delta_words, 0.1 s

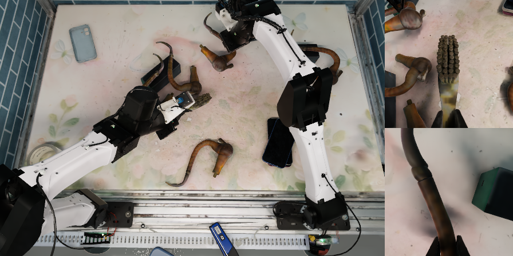R 113 773 569, -18 93 32, 86 -1 52, 18. L -48 738 312, 59 64 49, 48 21 -85, 14. Camera 843, -1 94 34, 100 1 0

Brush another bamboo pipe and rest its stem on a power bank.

R left 9 up 77 near 10 tipaway 6 tipleft 3 close 18 L left 9 up 4 away 68 tipaway 3 ccw 7 tipright 7 close 14
